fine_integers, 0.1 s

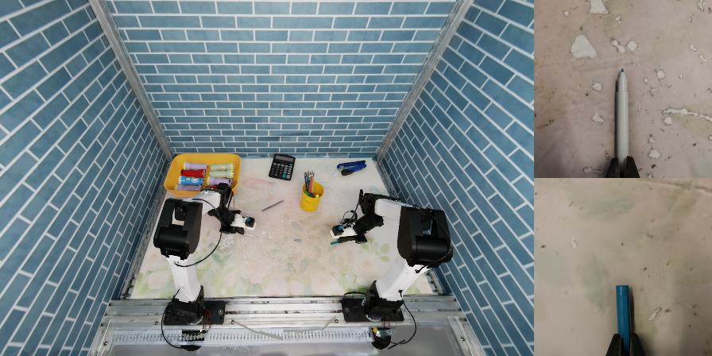R 251 -254 14, -11 49 -86, 98 22 1, 7. L 295 162 14, -15 -48 -86, -95 31 -1, 6. Camera -126 64 883, 64 -1 -77, -2 -100 0
25140,-25407,1421,-16827,-21054,-4625,706,29511,16203,1412,15702,-21765,4387,596

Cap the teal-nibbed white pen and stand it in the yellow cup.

25349,-25696,1363,-16987,-21184,-4309,0,28914,16388,1830,15951,-21512,3820,0
